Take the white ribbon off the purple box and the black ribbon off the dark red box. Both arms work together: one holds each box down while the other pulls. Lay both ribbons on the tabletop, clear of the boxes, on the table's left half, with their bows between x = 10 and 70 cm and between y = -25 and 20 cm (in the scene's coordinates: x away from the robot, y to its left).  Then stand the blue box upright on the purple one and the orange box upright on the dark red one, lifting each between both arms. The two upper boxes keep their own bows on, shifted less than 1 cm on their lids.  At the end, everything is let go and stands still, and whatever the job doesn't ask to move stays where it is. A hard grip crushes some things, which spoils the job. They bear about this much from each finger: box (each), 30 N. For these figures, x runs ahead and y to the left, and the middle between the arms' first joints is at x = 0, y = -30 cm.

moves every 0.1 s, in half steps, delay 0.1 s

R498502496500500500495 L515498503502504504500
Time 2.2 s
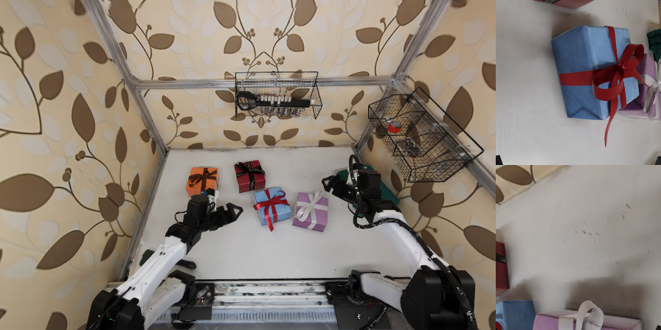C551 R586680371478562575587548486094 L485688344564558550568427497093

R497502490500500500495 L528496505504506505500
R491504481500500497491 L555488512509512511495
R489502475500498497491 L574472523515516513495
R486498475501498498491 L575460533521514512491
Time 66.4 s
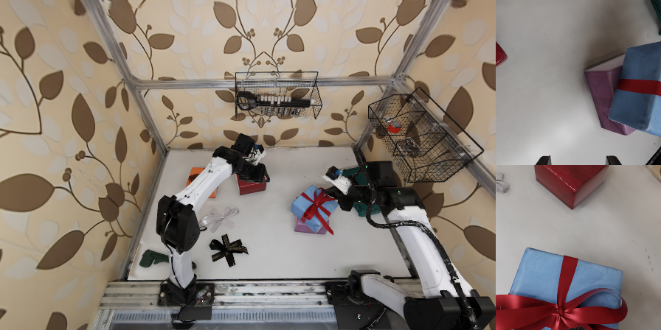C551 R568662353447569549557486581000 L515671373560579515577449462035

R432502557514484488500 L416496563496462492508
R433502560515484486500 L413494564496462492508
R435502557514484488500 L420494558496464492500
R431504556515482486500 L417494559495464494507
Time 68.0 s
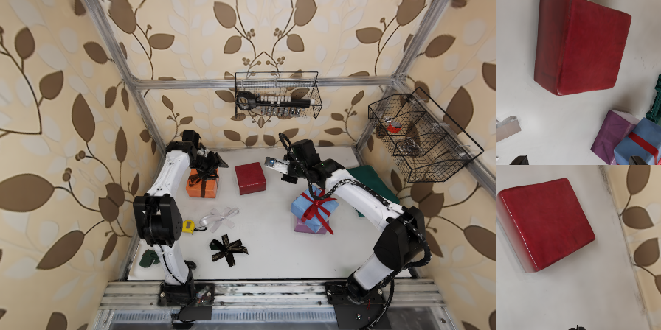C551 R528667384456568559525446581000 L471674386558577526569437535061

R406526536516482494500 L410494517496464492500
R409524531516482494500 L414496517497466493500
R407532524515482493500 L411498515495464494500
R405538516516482494500 L408500513493464493500
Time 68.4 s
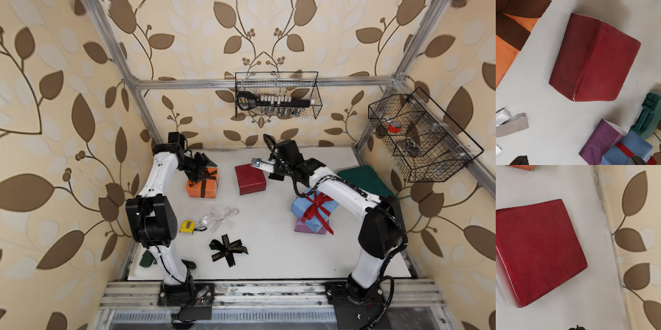C551 R516670390455565562518439577000 L459674386558576530558436550061

R407540510513482495500 L410500512495466494500
R405546506514482498500 L408502513493464495506
R401546505514482498500 L408504513492464494506
R406544504516484499500 L412504514493466495500
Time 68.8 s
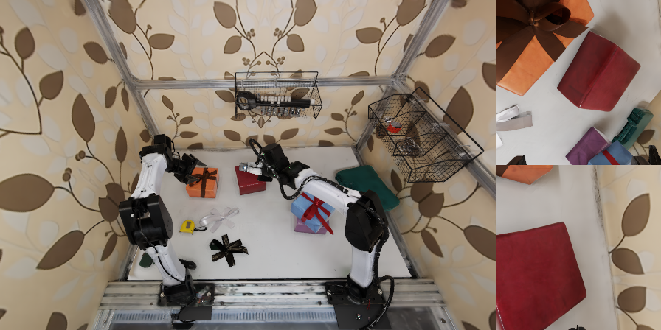C551 R505675393455562564512433573000 L448674385557575533546438563065

R402546499516484499500 L407508517492464494500
R401548498516484499500 L405512523492464494500
R404544498514484500500 L408514526493466495500
R402546497514484500500 L415538537491468496500
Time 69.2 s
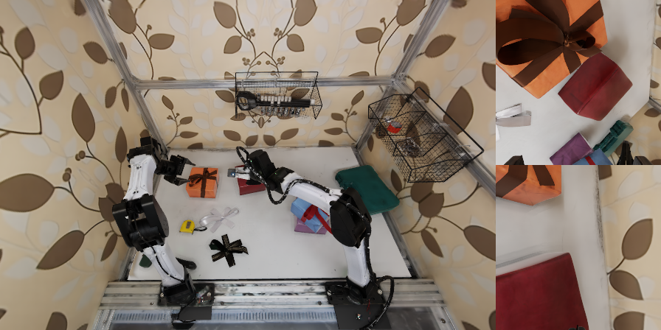C551 R492681394453557567507427568000 L438673385555575537531440574066

R403550495516484499500 L419556548489468495500
R409548494514484500500 L427560554492472494500
R418546491513486499500 L434564559497474498500
R431542490510486500500 L440556560502476501500
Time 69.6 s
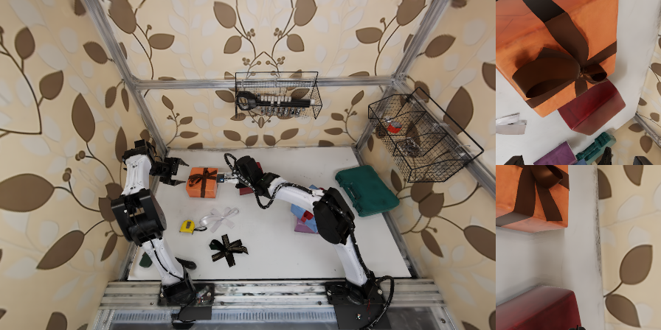C551 R481686395451553569504422562000 L431680388555575537518446582066

R440534492507488500500 L444550561505480503500
R445530491507488500500 L447548558505482503500
R449532489504488501500 L450544553505484503500
R454534485503488500500 L452536547507486505500
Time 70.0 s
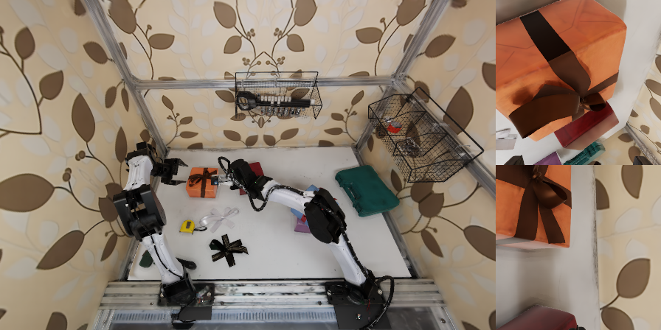C551 R475688396450549571503419558000 L429686393554575538511448585066

R457538484501488498500 L453528542508486506500
R458538483501488498500 L454526541507488507500
R458538483501488498500 L454526541507488507500
R459538481500488497500 L453532538505488506500
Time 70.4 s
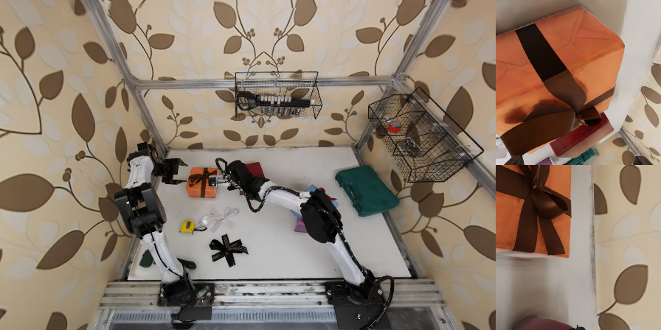C551 R472689397449547572502417556000 L427688396554574540508449585066

R458538480500488497500 L455534536505488506500
R462536481498488499500 L456530535505490506500
R468538480498488499500 L456526530507490507500
R472538480497488498500 L459520527507492507500
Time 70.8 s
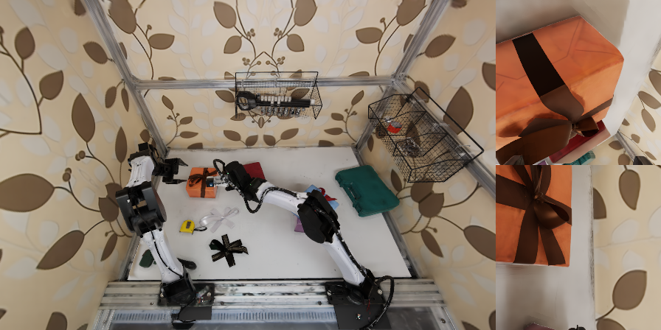C551 R469690397449546572501416555000 L427690397553574540506449586066

R474536481497490498500 L460518525507492507500
R474536481497490498500 L459520523506494509500
R474536481496490499500 L459518523506494509500
R477534481496490499500 L464516519504494508500
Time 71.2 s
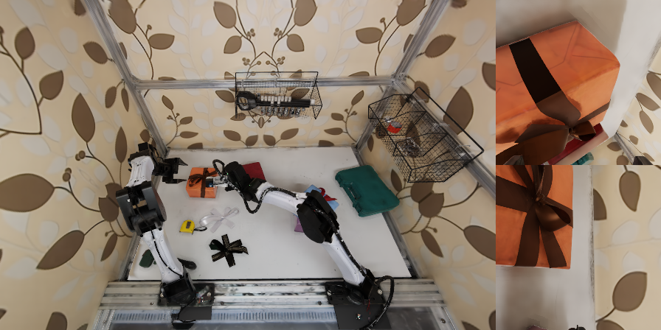C551 R468691396448546572501416555000 L426691399553574541505449586066

R483522486497492500500 L474512513504496508500
R491506491 L484506508503498507500
R497498498 L494502505
hold
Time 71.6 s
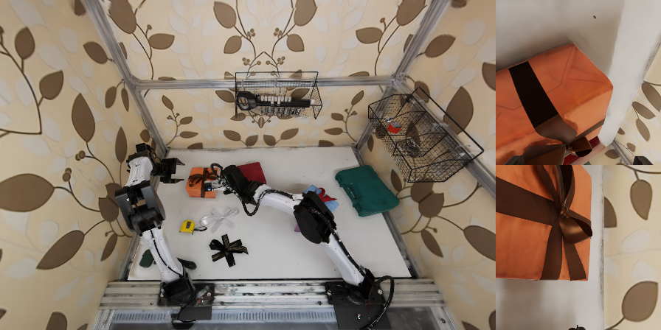C551 R466694394446547570499417555000 L422693401550575544504447585066

R503504500
R506504499
R506504499
R506504499
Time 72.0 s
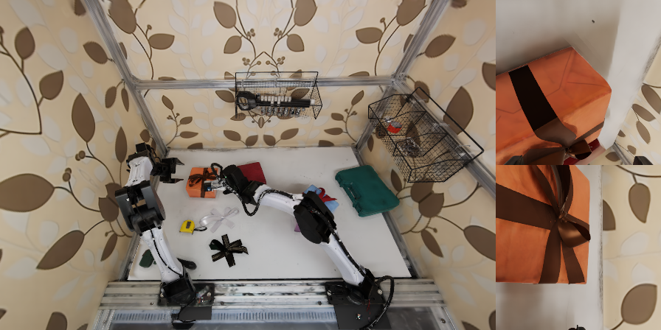C551 R465694394445547569499417555000 L421693401549575544505447585066

R504502501
R504498501
R504498501
R503498502
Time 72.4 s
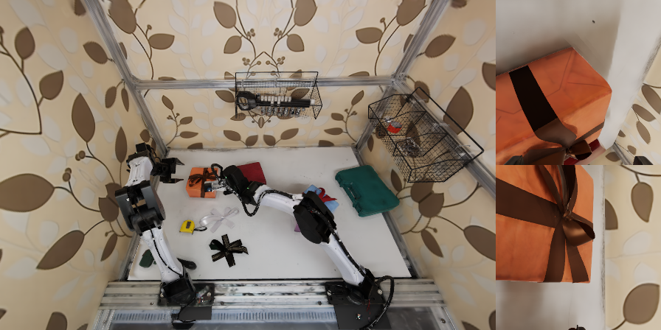C551 R466695394445548569498417556000 L421693401549575544505447585066

R503494502
R502492501
R500492500
R500492500
R502492501
R502492501
R502494501
R497510500 L500520503
R494528501500502500500 L499540504
R490552503 L500564507501502498500
R489576505500504500500 L500586503
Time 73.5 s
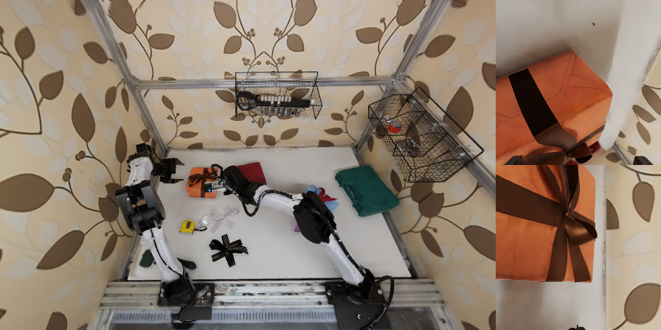C551 R466695394445547569499417556000 L421695401549575544505447585066

R489594502 L503586502
R488608499496504495500 L503572502
R490602497496504495500 L504556505506504502500
R486586495 L504550505506504502500
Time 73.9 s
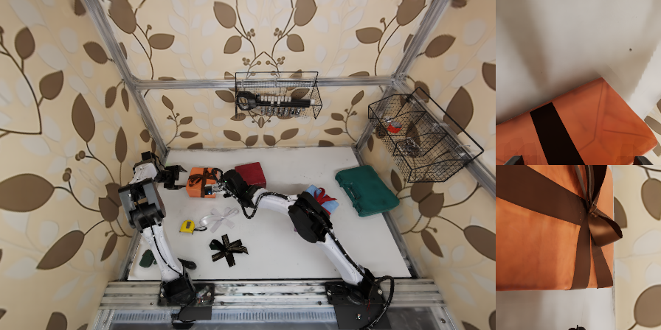C551 R465703395446547570499417555000 L421707401550576542504449586066

R483564496 L508542503506502502500
R481550496 L513536499
R477538498 L518522498
R476526500 L522510501
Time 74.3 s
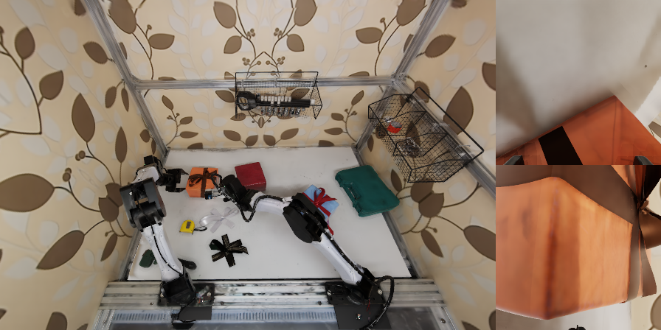C551 R464711395447549570497417556000 L422713401550575543505448585066

R468516500 L526504499
R466514496 L528500495
R463518491 L534496490
R460528484 L537488489
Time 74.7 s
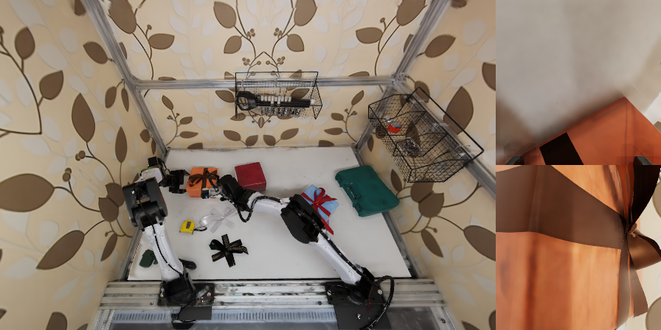C551 R460709396447546571500416554000 L425715401550575543505448585066

R461532482 L538480488
R460528477494496501500 L543478488
R462528473494494501500 L543478488501506496500
R464528472495492504500 L543478488502508494500
